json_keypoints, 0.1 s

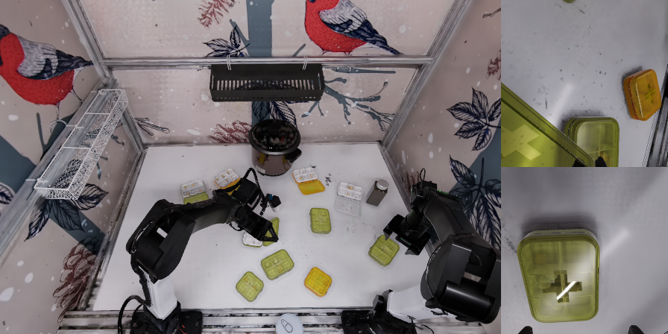R 209 -407 85, -3 -3 -100, -74 -67 4, 59. L 236 -15 76, -21 -71 -67, -64 -41 64, 6. Camera -133 59 872, 65 0 -76, 0 -100 -1
{"right": {"points": [212.5, -404.1, 204.5, 237.9, -380.9, 83.0, 179.7, -434.0, 86.2]}, "left": {"points": [261.4, 71.1, 156.2, 227.8, -19.8, 84.4, 244.3, -9.3, 67.8]}}

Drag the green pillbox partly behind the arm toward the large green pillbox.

{"right": {"points": [212.4, -404.2, 204.5, 238.3, -380.8, 82.9, 179.2, -434.6, 86.3]}, "left": {"points": [275.2, 46.5, 155.6, 227.3, -53.9, 109.5, 241.2, -51.1, 93.7]}}
